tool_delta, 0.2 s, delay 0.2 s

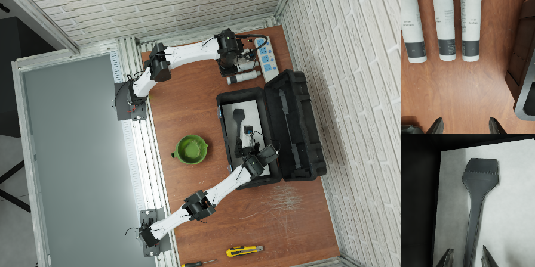R 172 1273 144, -20 72 67, 98 15 13, 29. L 100 1163 426, 5 100 1, 25 0 -97, 46. Camera 1332, -1 99 13, 100 1 0

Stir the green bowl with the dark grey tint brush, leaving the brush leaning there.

R493499515500499502499 L500500500500500500499
